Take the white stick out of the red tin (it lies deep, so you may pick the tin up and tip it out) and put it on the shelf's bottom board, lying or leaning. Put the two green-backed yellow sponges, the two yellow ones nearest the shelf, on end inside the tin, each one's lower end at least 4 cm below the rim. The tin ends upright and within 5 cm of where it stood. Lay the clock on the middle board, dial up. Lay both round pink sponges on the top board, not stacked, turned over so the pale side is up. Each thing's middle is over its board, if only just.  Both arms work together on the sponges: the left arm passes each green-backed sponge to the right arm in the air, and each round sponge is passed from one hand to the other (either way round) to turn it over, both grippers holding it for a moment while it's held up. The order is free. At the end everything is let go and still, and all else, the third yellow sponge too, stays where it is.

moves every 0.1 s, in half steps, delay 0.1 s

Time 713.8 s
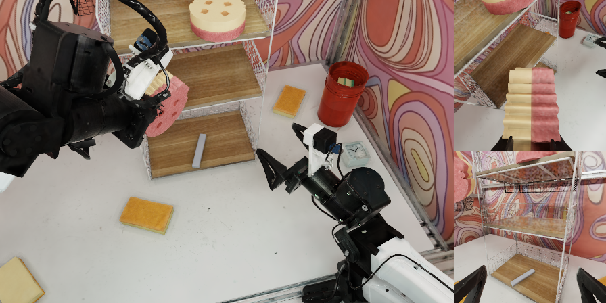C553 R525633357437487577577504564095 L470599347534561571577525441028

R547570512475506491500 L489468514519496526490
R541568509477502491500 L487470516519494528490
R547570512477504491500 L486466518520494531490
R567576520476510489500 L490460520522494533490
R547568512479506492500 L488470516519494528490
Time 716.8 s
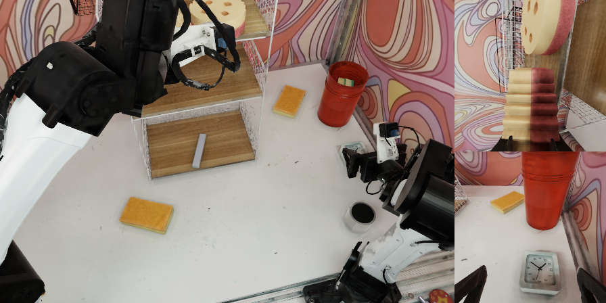C553 R586676383478536591597502523095 L472579369494533594510594468028

R519512498496506497500 L482494525507494516490
R513510495496506499500 L480494526507494516490
R511510494496506499500 L479490522506492511490
R510512492496506499500 L482488517507492508490
R510512492496506499500 L485488511505492503490
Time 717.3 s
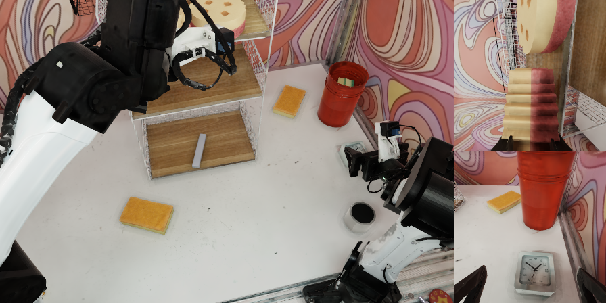C553 R587676383479536591598501522095 L471580372491531595501595469028

R506512491 L486488509506494501490
R502510492 L486488509506494501490
R497510493 L486490509504492501490
R497508493 L488492508504494501490
R497506495 L491494506
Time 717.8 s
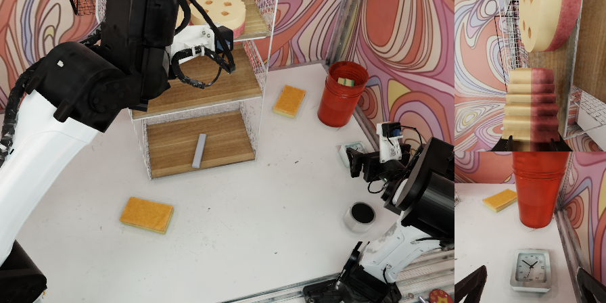C553 R589677383482537591598500520095 L470580373490530595500595470028

R498504498 L493494503
L496496499
hold
hold
hold
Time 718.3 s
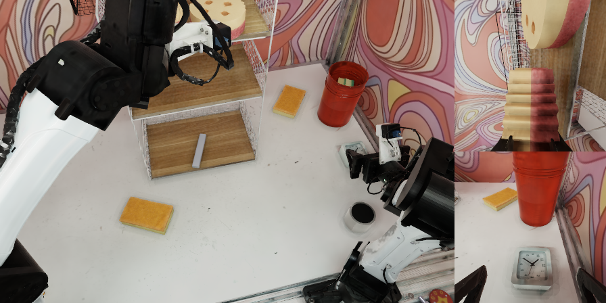C553 R588677382482537591598500520095 L469579373488529595501596471028

hold
R499512506 L498502510
R498522510 L495504523
R496536518502498500500 L491508541
R497538524 L494512558
R496536530507498497500 L503516564
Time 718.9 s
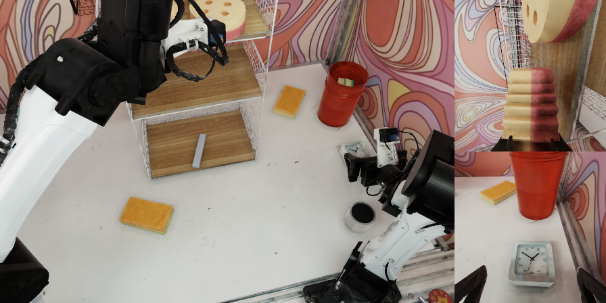C553 R589684383481540590598503519095 L466580377486528595501596471028

R495530534509498496500 L508518561500506498490
R498516536511498494500 L511518547500508498490
R504506538514500493500 L511514535501508496490
R505494534514500493500 L513508525501508496490
R502492529513500495500 L514512521501506496490
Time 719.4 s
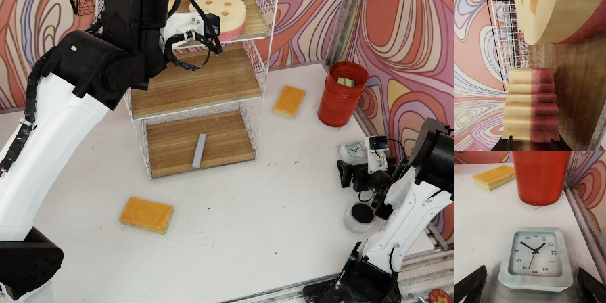C553 R587694385480541589598504520095 L464583386485529595501596471028

R501486523511500496500 L515514515498506498490
R500486520509500498500 L516514513
R501484516506500499460 L514512511498506500527
R499486514506498499460 L512506511498504500527
R499488514504498499460 L512502511498504500522
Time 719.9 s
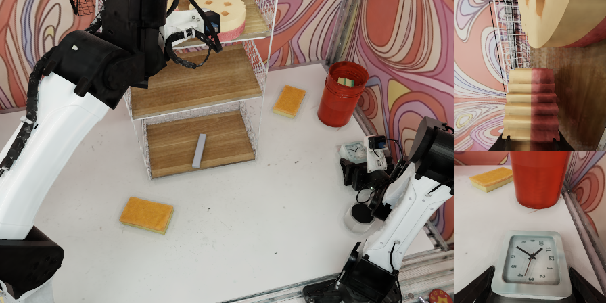C553 R588694387481539590598501520069 L464583387486528595502596472042

R499488514504498499460 L512498509
R498490512504498499460 L510502492496504501500
R498492508502500500460 L510506473494504501500
R499496504 L515506448493504503500
R500496502 L512498425496504501500
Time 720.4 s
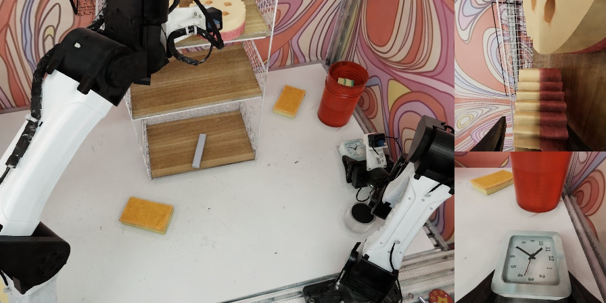C553 R587694388481538590598501520061 L465583388486528595501596472053

R502486500 L505480399499504494500
R502474500 L491464390503500486500
R502474498 L481462414505498485500
R497458495 L467476422502494480500
R490452490500498500490 L460498426499494477500
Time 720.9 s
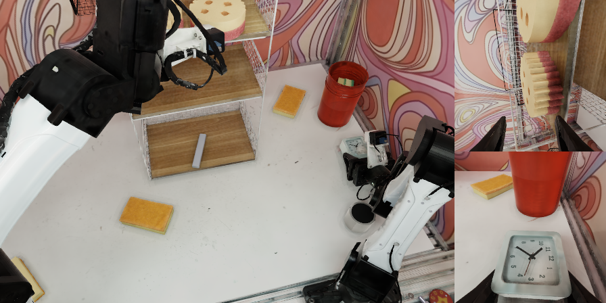C553 R588691389481537591598500520061 L467581373489529595502596471053

R488458487 L467508434494496478500
R473456482 L457506434496498471500
R456460474493496505490 L447502434497496465500
R450462473492498507490 L446510437495498464500
R444460474495498505490 L447506440496500462500
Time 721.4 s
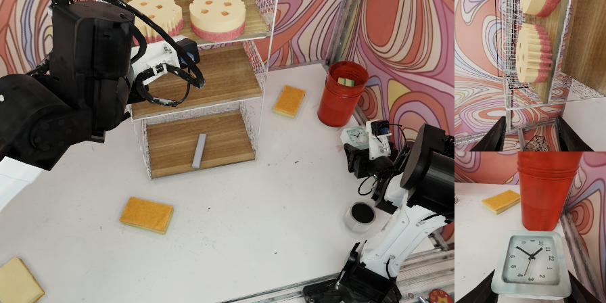C553 R584678388480534592597497522061 L457581360489531594517594471053

R438470473492500507490 L444510445496500460500
R432476471491500506490 L446518448494500462500
R432474471491500504490 L455518452493502466500
R436474472491502504490 L464516456492504468500
R436478472491502504490 L471518461492504470500
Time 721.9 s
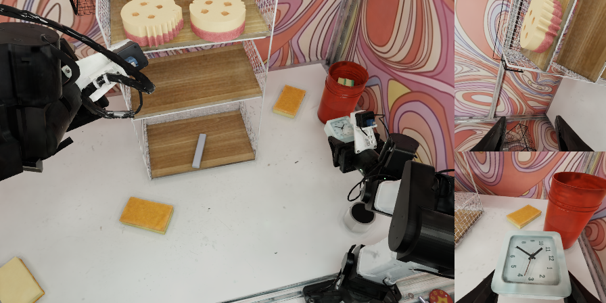C553 R571668386476531592596497527061 L445581350492532594536589473053

R460496475489506504490 L485520472492504478500
R462500476489506504490 L492518478493504484500
R456496474489506504490 L497518483493506486500
R441482471491504502490 L492518482492504488500
R462486478494506501490 L493514484494504491500
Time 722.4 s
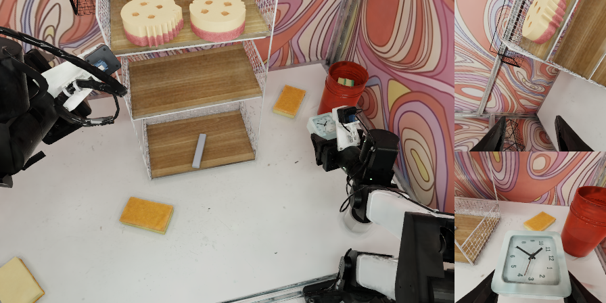C553 R558661382473531591596498529061 L440582346495533594547584473053

R470486479494510501490 L499510485495504493500
R465482480492510500490 L504510491495506495500
R450466477496508501490 L506512493495504497500
R468464487500508500490 L506512493495504497500
R476462489500512500490 L504512493495504497500
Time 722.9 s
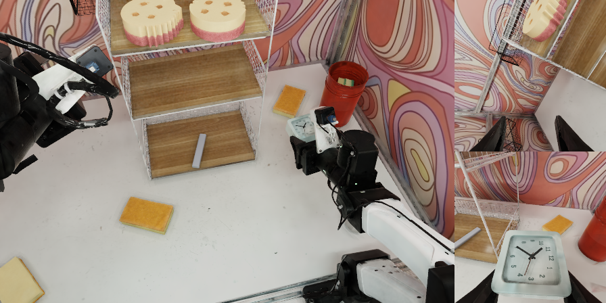C553 R543655376468531589594499534061 L439582345496534594550582472053

R470464486498512500490 L504510493495504497500
R452452478500508500490 L503506495
R470456486502510500490 L501502496
R478458489502514500490
R472460486500514500490 L498496500
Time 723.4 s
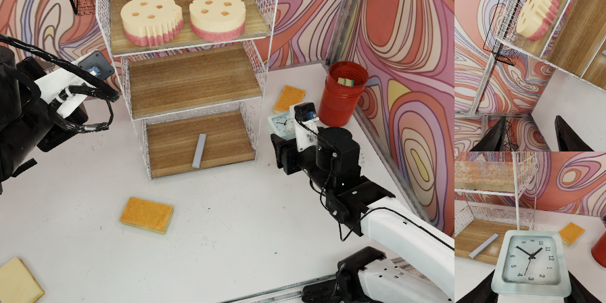C553 R532648373467531589594499535061 L440584344498537593550581469053

R455450482502510500490 L498496500
R471456490504510503490 L498496500
R476460497502514500490 L498496500
R468464497502514500490 L498496500
R448452495502510500490
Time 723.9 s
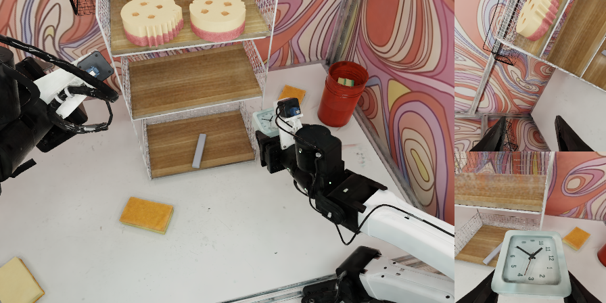C553 R521641369467531589594500535061 L439584344499537593551580469053

R468458497504510501490
R472458504506512501490
R466458507506512501490
R441452506506508501490
R462458506506508501490
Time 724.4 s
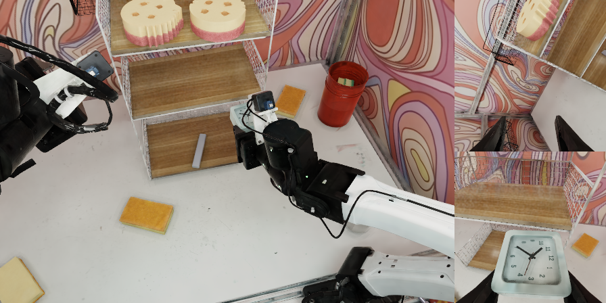C553 R509635368466529589593499536061 L439584344498537593551580469053

R465456509506510501490
R463456513506510501490
R447454511506506501490
R461464510506506501490
R474468509504508501490
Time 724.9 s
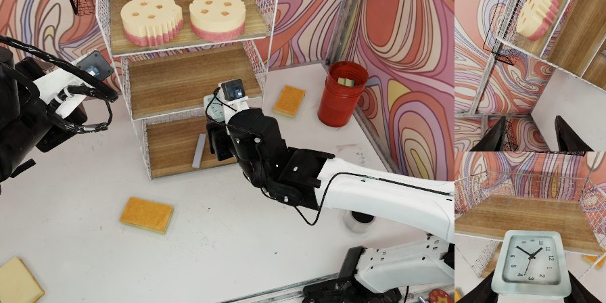C553 R497628369466527590593499536061 L439584344498537593551580469053

R480470510504508501490
R476468507504506501490
R480474506504506501490
R487480505502506500490
R495484505502506500490
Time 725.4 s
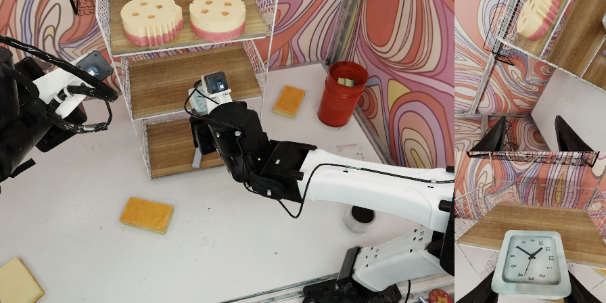C553 R489624370466525590593499536061 L439584344498537593551580469053

R495484505
R495484505
R491482506
R491484504
R497486504
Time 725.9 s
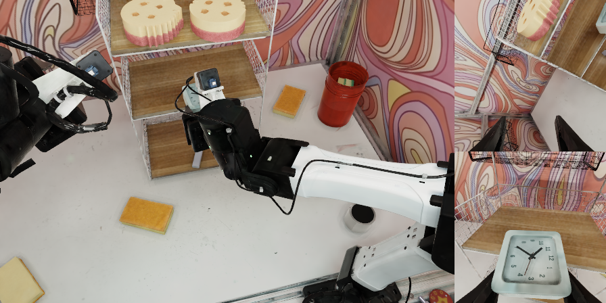C553 R487623370466525591594499535061 L439584344499537593551580469053

R502490502
R505492503
R505492503
R505490503
R505490503
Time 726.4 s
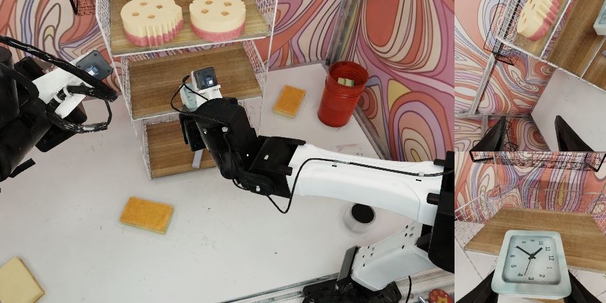C553 R485622370466525591594499535061 L439584344499537593551580469053

R505492503
R504496503
hold
hold
hold
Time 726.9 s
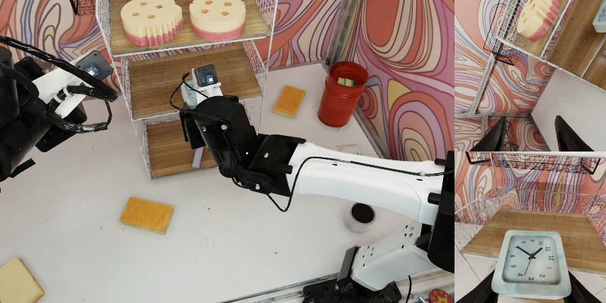C553 R486621371468525592594499533061 L439584344499537593551580469053

hold
R496504511
R491508523
R484512539
R479512553
R477508561503496505490
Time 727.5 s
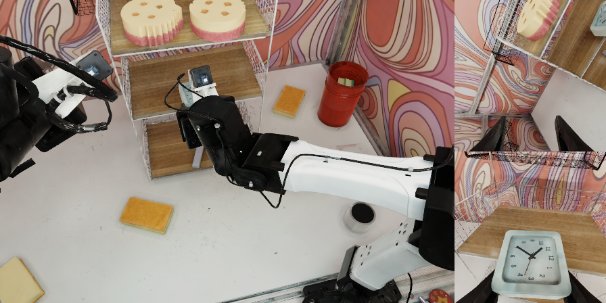C553 R484624373469527591595497532061 L439584344499537593551581469053

R475506560505494505490
R475504550505492505490
R474502544507492506490
R479498532507494506490
R482496527507494508490
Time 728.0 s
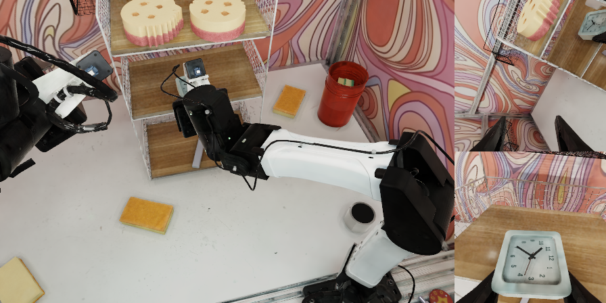C553 R481629383470527591595497532061 L439584344499537593551581469053

R488492520505496507490
R492490517505496507490
R495488513505496505490
R496488511505496505490
R496490509504496503490
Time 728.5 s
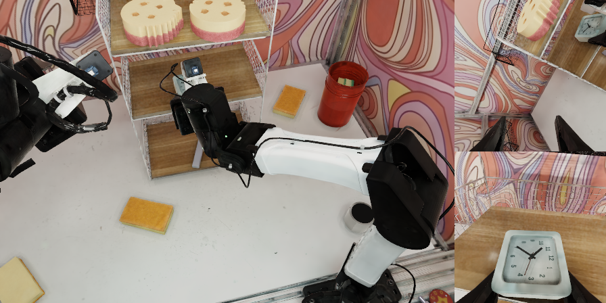C553 R480630386469526591594498533061 L439584344499537593551581469053

R496492507504496503490
R498492508504496503524
R498492508504496503524
R499494506504498503521
hold
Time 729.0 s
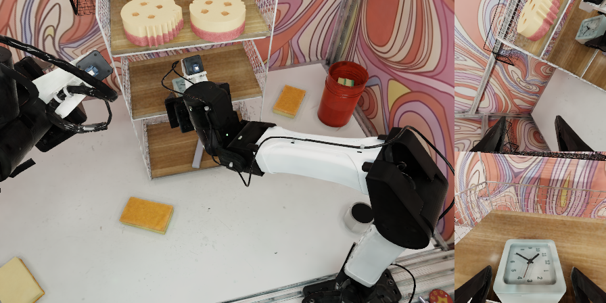C553 R479629387468524591594499534084 L439584344499537593551581469053

R502500488
R507500477
R515494456
R529488439
R538478416
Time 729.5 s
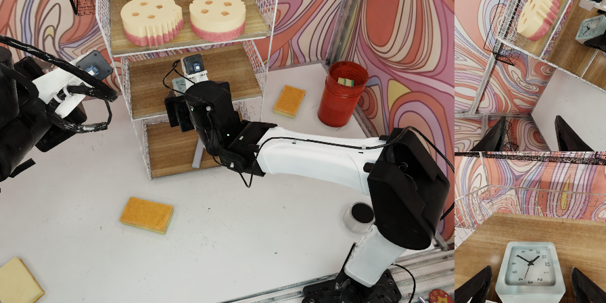C553 R479627385467523591594499535084 L439584344499536593551581469053

R542478415
R542486427496506497500
R539502441493506494500
R537514453493508492500
R533518458494506491500
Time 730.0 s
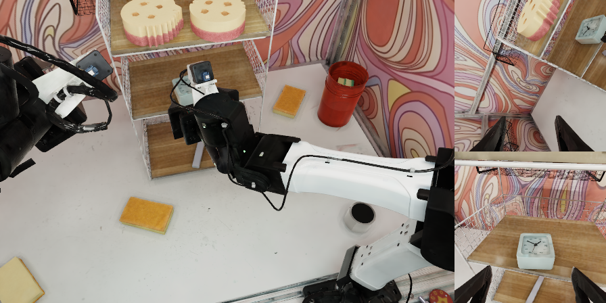C553 R483619372464520591593501537084 L439584344499536593551581469053

R530516463493506492500
R529514467495506493500
R526514475495506495500
R525514477495506495500
R525514477495506495500
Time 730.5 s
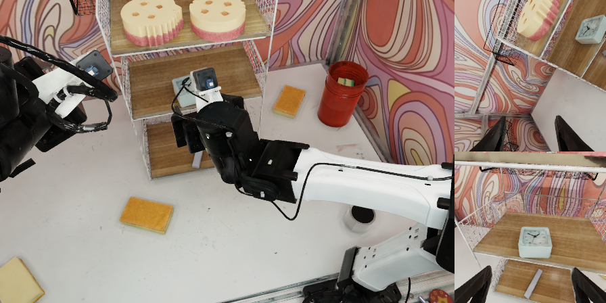C553 R485619367465521591593500536084 L439584344499536593551581469053

R524512474495504495500
R524510472497504495500
R523512478497504495500
R522516484497506495500
R519520490495506493500
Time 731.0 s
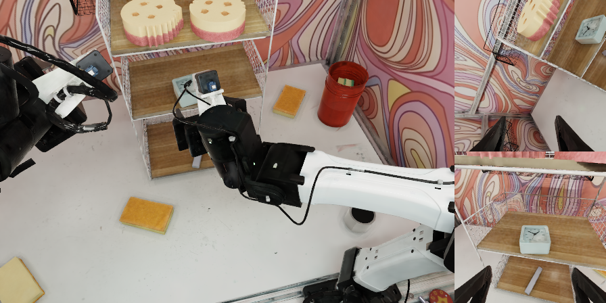C553 R486617364465521591593500536084 L439584344499536593551581469053

R519520490495504493500
R517520489495504493500
R515516489497504495500
R514514491
R511508494
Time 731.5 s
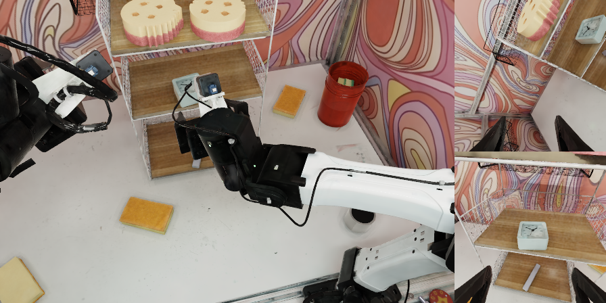C553 R487619363467523591594499535084 L439584344499536593551581469053

R506504499
hold
hold
hold
hold
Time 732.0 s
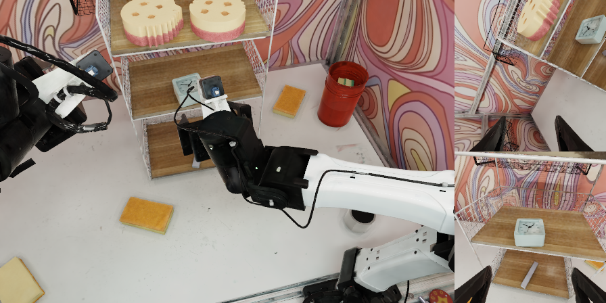C553 R489620363468524592594498533084 L439584344499536593551581469053

hold
hold
hold
hold
hold
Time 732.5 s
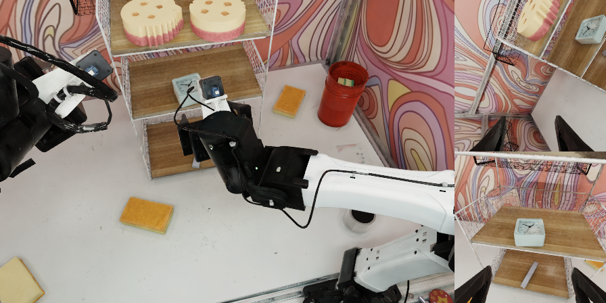C553 R489620363468524592594498533084 L439584344499536593551581469053

hold
hold
hold
hold
hold
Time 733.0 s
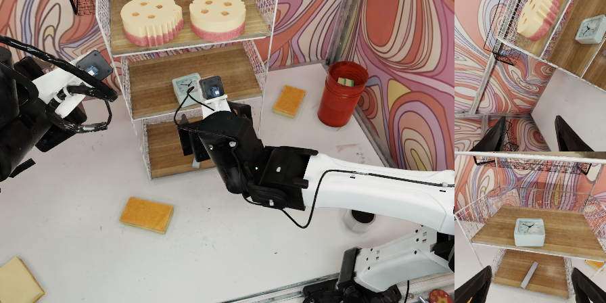C553 R489620363468524592594498533084 L439584344499536593551581469053

done
